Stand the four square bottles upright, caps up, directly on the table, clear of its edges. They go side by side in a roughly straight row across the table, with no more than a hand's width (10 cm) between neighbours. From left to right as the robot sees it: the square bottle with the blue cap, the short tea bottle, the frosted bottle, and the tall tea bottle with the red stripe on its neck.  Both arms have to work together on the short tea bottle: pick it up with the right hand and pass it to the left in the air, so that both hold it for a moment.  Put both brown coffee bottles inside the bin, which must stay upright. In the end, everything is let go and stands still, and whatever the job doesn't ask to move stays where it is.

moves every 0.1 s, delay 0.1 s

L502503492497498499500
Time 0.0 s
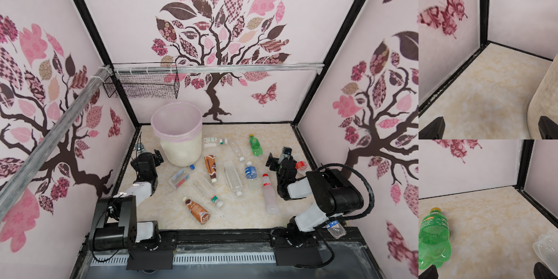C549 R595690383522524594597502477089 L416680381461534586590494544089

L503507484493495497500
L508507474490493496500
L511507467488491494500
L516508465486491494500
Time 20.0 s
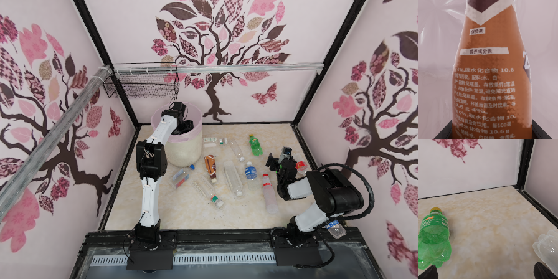C549 R595690383522525594597502477089 L475686416538588530502467594059

L499517492494501501500
L500508493496501501500
L500500496
L501497498
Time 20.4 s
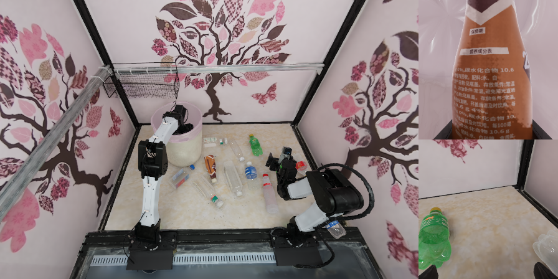C549 R595690383522525594597502477089 L475692415537590525503472596059

L501497499
L501497501
L501496502
L501496501
L501496502
L501497502
L501497502
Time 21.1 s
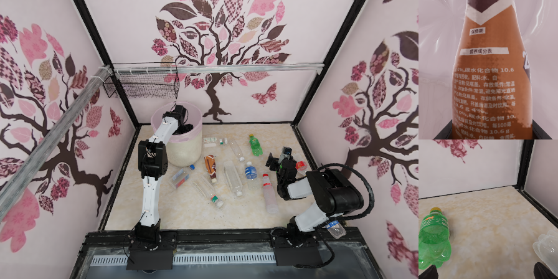C549 R595690383522525594597502477089 L475692414537590523503474596059

L501498501
hold
hold
R488502493497496501475 L500499501501500500520
R477504486495492503475 L500499501501500500520
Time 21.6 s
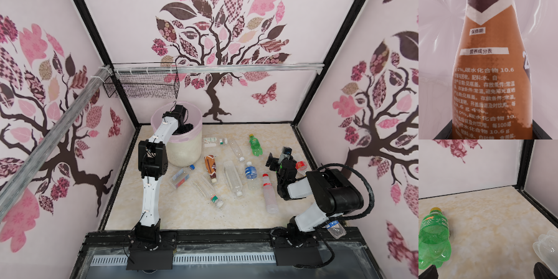C549 R595691383522525594597502477077 L475691414537590524503473596065

R466503478493489504487 L498491501502500502513
R461503473492487505500 L495484501503500504500
R461506472491487505500 L493477501504499506500
R463510470489487505500 L491468500506499508500
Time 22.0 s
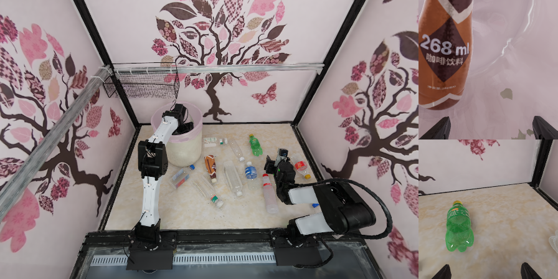C549 R584688377510527596599505488065 L475689415537589526503471596078

R463514469488487504500 L491461499507499509500
R463514468488487504500 L491453498508499509500
R475515476490491502500 L493460497507500507500
R477514476490491502500 L493458496508500507500
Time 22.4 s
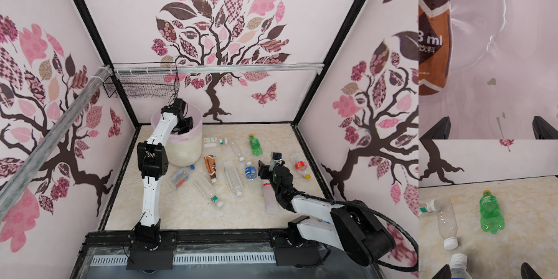C549 R570686368492533594599510505065 L474678417532589533505464593078

R476513474490490502500 L493457496509500508500
R467508469490487503500 L494449498511500508500
R476507475492491503500 L495456498510500507500
R477509475491491502500 L493457497510499506500
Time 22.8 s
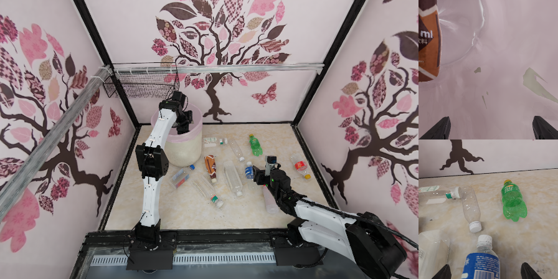C549 R562687362481537591598513515065 L473667418528587540507456590078

R476507474491490502500 L491461496510499506500
R470501470492488503500 L491453498512499506500
R478498478494492503500 L493458498511499505500
R478496479494492503500 L494455496512499503500
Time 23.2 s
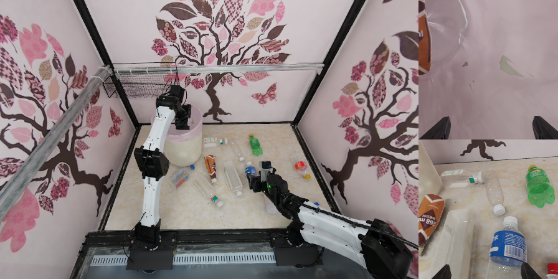C549 R553688353468542585595517527065 L472655419526583550509447584078

R476494477494491504500 L494467494509499503500
R470491472494488505500 L493460493511498502500
R478491480496492504500 L494460493511498502500
R478491479495492504500 L495453491513498500500
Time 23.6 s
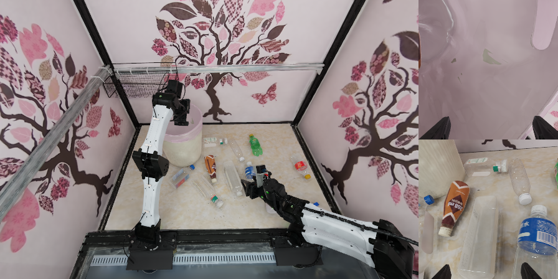C549 R544688345456545578590522538065 L472647418525579555509441580078

R476492476495491504500 L496452489513498499500
R470489470495489505500 L497452489513498498500
R479489479496493505500 L498463493511498499500
R480490480496494505500 L499468493510498498500
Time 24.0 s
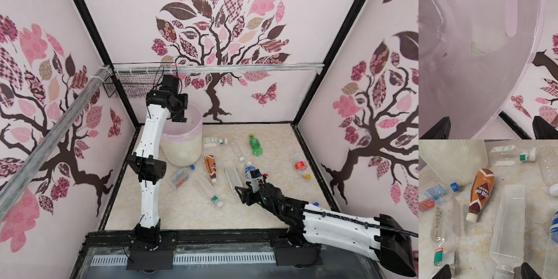C549 R535687336445548568583527549065 L471636414527573563508434574078

R478491479496493504500 L499470492509497497500
R478492479497493504500 L499471492508497496500
R478493481498494504500 L499467492510497495508
R481495485498496505500 L500470492509497495508
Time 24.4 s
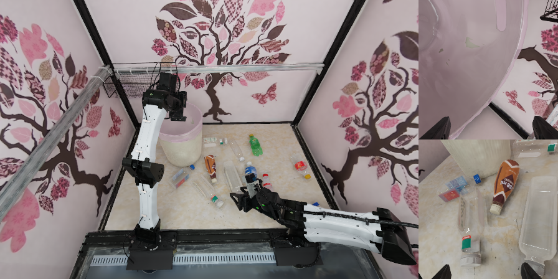C549 R529686329436548560577532556065 L471630411528570566506431572080

R482494487499497505500 L500474492508497496500
R483494494501499506500 L501475494508498496500
R485494499502500506500 L501479495507498496500
R486495502502501506500 L501482496506498496500
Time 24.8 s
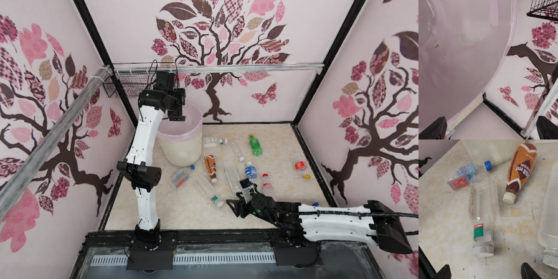C549 R524689324433551554574533559065 L471625408528567569503428569086

R489495502502501505500 L501483497506498497500
R492497503502501504500 L501484499506498497500
R494499504501502503500 L501486500505499498500
R496502505501502503500 L500487501505499498500
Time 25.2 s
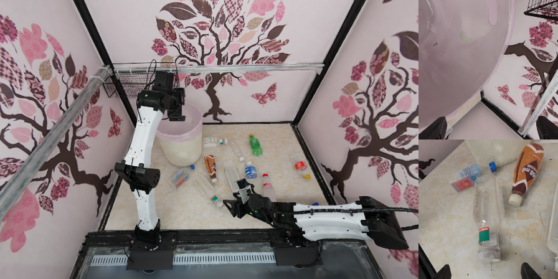C549 R521690324432549554572534560065 L471624407529566569502427568086

R497504506501502502500 L500487501505499498500
R498502505501502502500 L500487501505499498500
R499499504 L500488500505499499500
R500497503501502502500 L499491500503499499500
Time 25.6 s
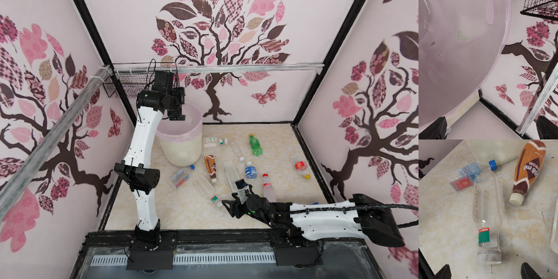C549 R519692324432550554573534560065 L471622408529564571501426567086

R500498503 L500496500
R501498503
R501498503
R501499503
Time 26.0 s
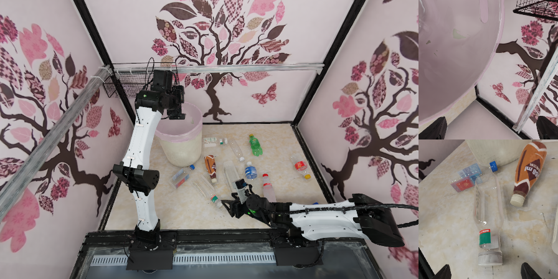C549 R519691325432549554572535560065 L471620407530562572500424565086

R502500503
R502500502
R501501501
hold
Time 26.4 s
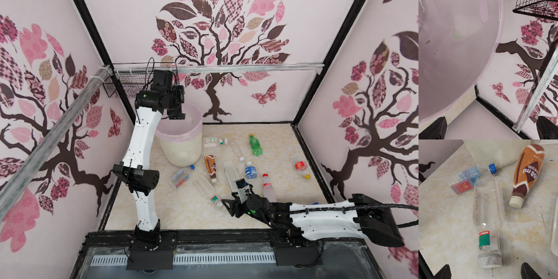C549 R519691325432548556573535559065 L471620407530562572500424565086

hold
hold
hold
R495503501500499501500
R489506504501498502500
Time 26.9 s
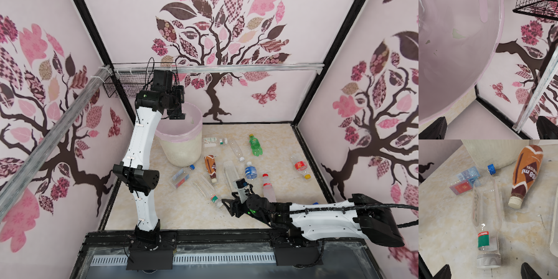C549 R519691325432548556573535559065 L471620407530562572500424565086

R484514508501498503500
R480517510501498504500
R476518509502497504500
R473515508502497506500
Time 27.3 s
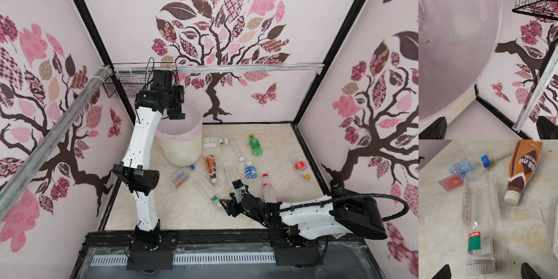C549 R517702329435551556576533556065 L471620407530562573500424565086

R476504506503497507500 L500502501
R476499506503497508500 L500502501
R475494506503497508500 L500503501
R477497506502497506500 L500505500
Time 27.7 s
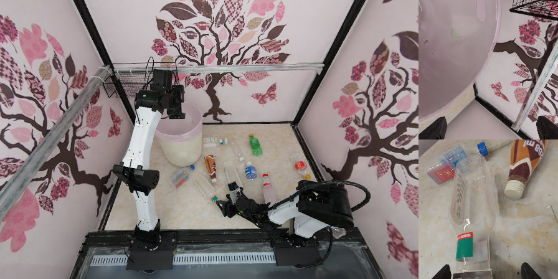C549 R513708330435551556575533557065 L471619407530561573500423564086

R479498505502497505500 L500505500
R481497505502497505500 L500504500
R482498504502497504500 L500504500
R484497503501497503500 L499504500
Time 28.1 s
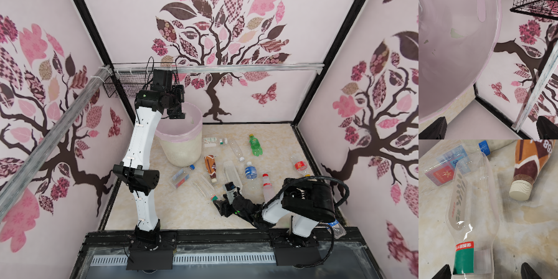C549 R510711332434550557575534557065 L471620407530562573500424565086

R484497502501497503500
R485499502501497503500
R486502502501497502500
R488502502501497501500
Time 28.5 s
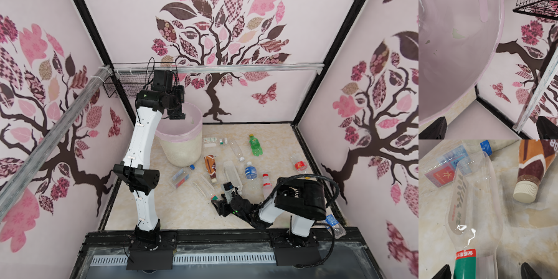C549 R508712332434549557575534557065 L471621408530562572500424565086

R488497501501497502500
R489494501501497503500
R490494500501497502495 L499498500
R491496500500497502495 L500498499
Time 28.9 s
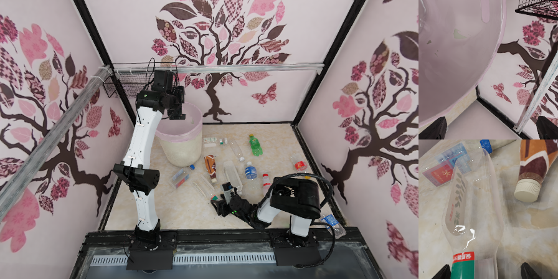C549 R507713333434549557574535557064 L471621408530563572500425566086

R492497500500497501490 L500497499
R493498500500498501490 L500497499
R496499499500498500490 L500496499
R498500499500499500490 L500496499
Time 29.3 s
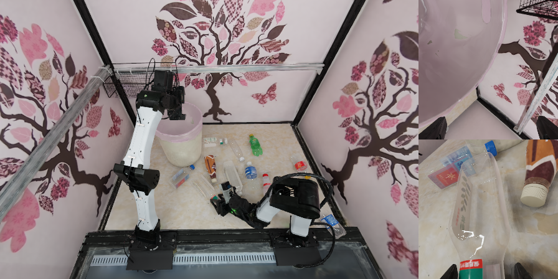C549 R505712333432548556573536558050 L471622408529563572500425566086

R500500499500499500490 L500496499
R500500500500500500490 L499496500
R501500500500500500490 L500496499
R501500501500501500490 L500496499
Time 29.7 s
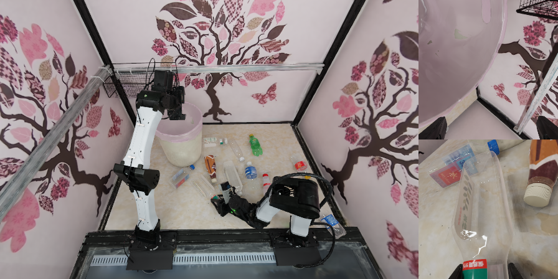C549 R505712333431548555572536559039 L471622408529563572500425566086

R501500501500501500490 L500496499
R501500501500501500495 L500496500
R501500501500500500495 L500496500
R501500501500500500495 L500498500
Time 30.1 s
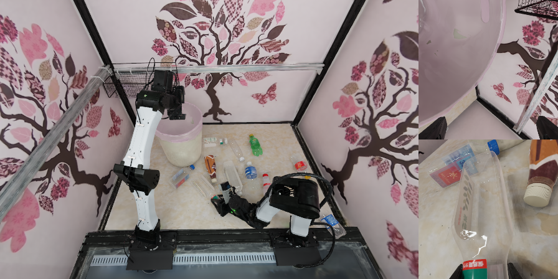C549 R505712333431548555572536559038 L471621408530562572500424565086

R500500500500500500505 L499503500
L500504500
L500504500
L500504500
L499504500
L500504500
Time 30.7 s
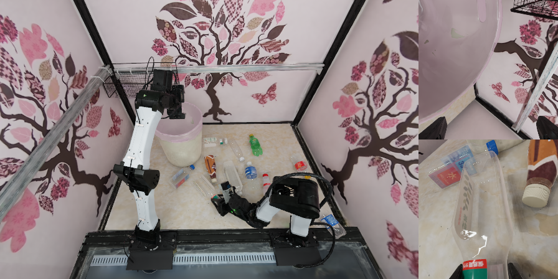C549 R505712333432548555573536559038 L471620407530562573500424565086

hold
hold
L500498500
L499498500
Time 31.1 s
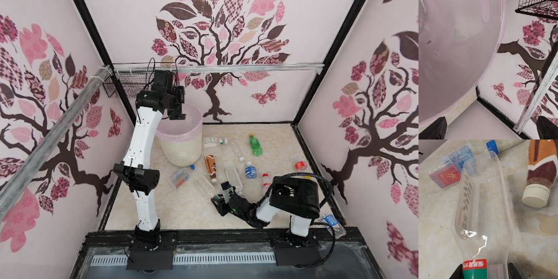C549 R505712333432548555573536559038 L471621408530563572500425566086

L500498500
L500498500
L500498499
L500498500
L500498500
L500498500
L499498500
L500498500
L500498500
L500498499
L500498500
L500498500
L500498500
L500498500
R502493500500500498500
R503487499499500497500
R504471499499501497500
R503458499498501498500
R505456500493504500500
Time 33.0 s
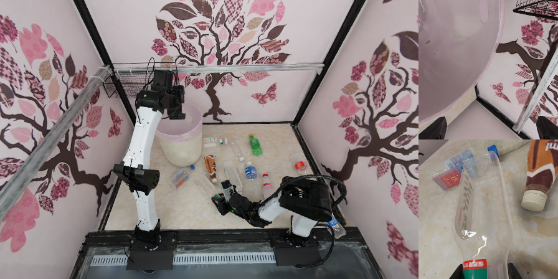C549 R506706333432548555573535559038 L471621408530562572500424565086

R510464499488507499500
R517477497482510498500
R521483495477512497500
R524484495475514498500
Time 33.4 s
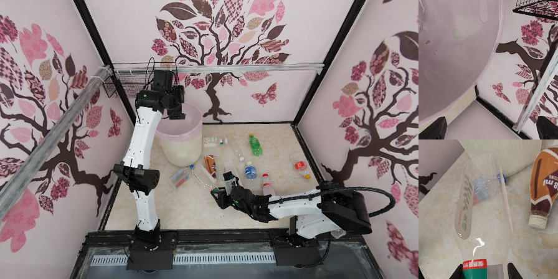C549 R505690333432548555573544552038 L471621408530562572500424565086

R524482495474515500500
R525483494473515500500
R526484492473515500500
R527484491473516501500
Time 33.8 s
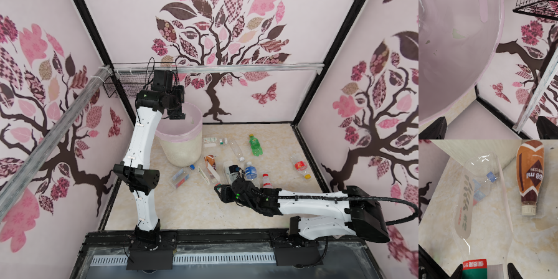C549 R510680333438559552577557528038 L471621408530562572500424565086

R527483490473516501500
R528482490473516501500
R528481489473516501500
R528482487473516502500
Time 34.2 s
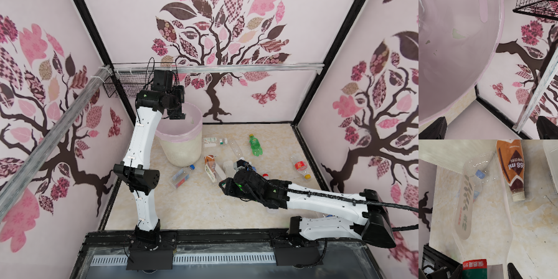C549 R515674332442567547577563505038 L471621408530562572500424565086

R529483486473515502500
R529484485473515501500
R529483485473515501500
R528483483474515501500
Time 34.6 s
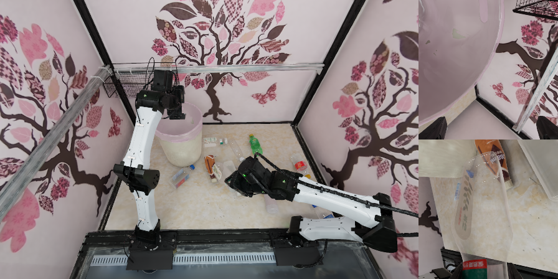C549 R521666331446574540573565478038 L471621408530562572500424565086

R529485483474515501500
R529489482473515500500
R529491482473515500500
R528494481473515500500
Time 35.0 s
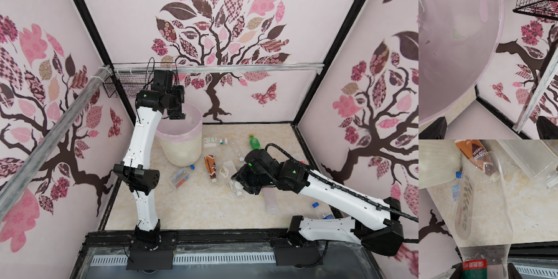C549 R527659329448580530563560450038 L471621408530562572500424565086

R527498481473515499500
R527501481472515499500
R526502481472515499500
R525503481472514499500
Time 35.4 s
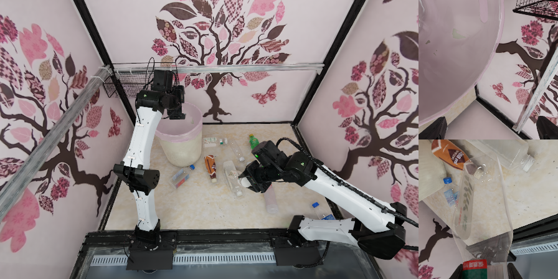C549 R533657328450584521553549431038 L471621408530562572500424565086

R524503480472514499500
R523505480472514500500
R522506480472514500500
R520508481473514501500
